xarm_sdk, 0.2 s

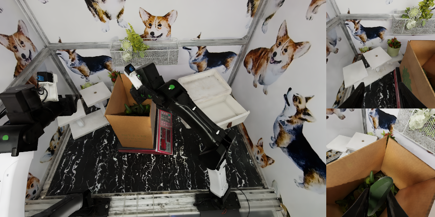R 388 59 391, 66 54 -53, 69 -72 12, 29. L 299 304 444, 93 0 -38, 0 -100 0, 59. Camera -122 -47 854, 65 -2 -76, -4 -100 -1
right.set_servo_cartesian([387.6, 59.0, 390.5, 167.1, -57.1, 54.6])
right.set_gripper_position(264)
left.set_servo_cartesian([299.3, 303.6, 444.3, -179.8, -67.7, 0.0])
left.set_gripper_position(536)

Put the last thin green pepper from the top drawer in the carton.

right.set_servo_cartesian([397.5, 69.0, 427.0, 154.1, -63.3, 66.3])
right.set_gripper_position(239)
left.set_servo_cartesian([299.2, 303.6, 444.3, -179.8, -67.8, 0.0])
left.set_gripper_position(540)
